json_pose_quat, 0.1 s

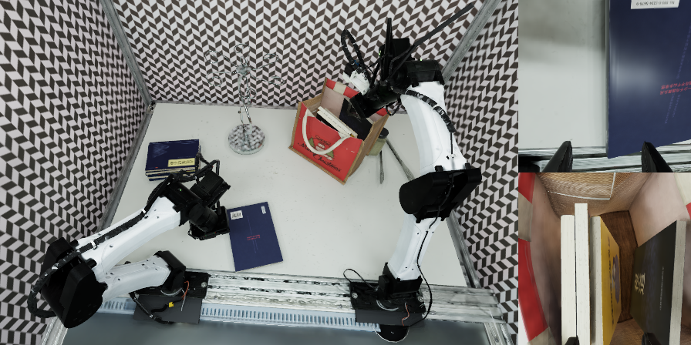R 453 -197 289, 46 25 -85, 62 -78 11, 34. L 134 175 87, 7 -26 -96, 26 -93 27, 38. Camera -170 45 867, 55 3 -83, 6 -100 0
{"right": {"position": [0.453, -0.197, 0.289], "rotation": [0.040, -0.902, -0.332, -0.272], "gripper": 0.034}, "left": {"position": [0.134, 0.175, 0.087], "rotation": [0.133, 0.982, 0.134, 0.018], "gripper": 0.038}}

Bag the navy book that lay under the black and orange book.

{"right": {"position": [0.450, -0.198, 0.294], "rotation": [0.048, -0.905, -0.325, -0.270]}, "left": {"position": [0.139, 0.172, 0.085], "rotation": [0.141, 0.981, 0.133, 0.025], "gripper": 0.037}}
